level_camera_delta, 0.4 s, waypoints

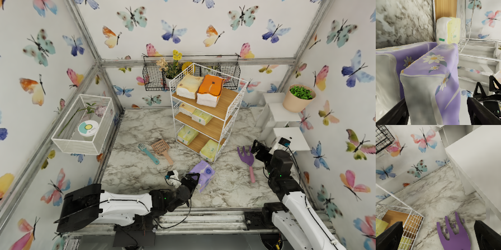R 373 682 418, 10 32 94, 88 41 -24, 89. L 29 768 276, 58 45 68, 29 -89 34, 67. Camera 878, -1 77 63, 100 1 0

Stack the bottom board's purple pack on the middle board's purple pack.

R500500500 L479496486478498522520
